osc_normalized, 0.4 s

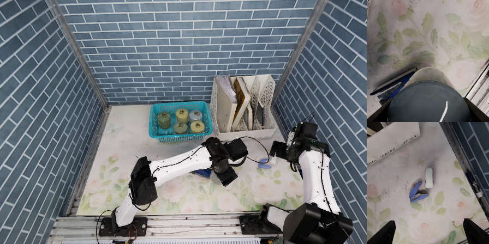R 244 -414 173, 37 -17 -91, -42 -91 0, 90. L 184 -128 156, 16 -23 -96, -87 -49 -3, 81. Camera -125 29 883, 63 1 -78, -1 -100 -2

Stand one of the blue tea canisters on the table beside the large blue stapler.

[0.000, 0.000, 0.000, 0.000, 0.000, 0.000, -1.00, -0.040, -0.045, -0.221, 0.002, 0.008, -0.120, -0.47]
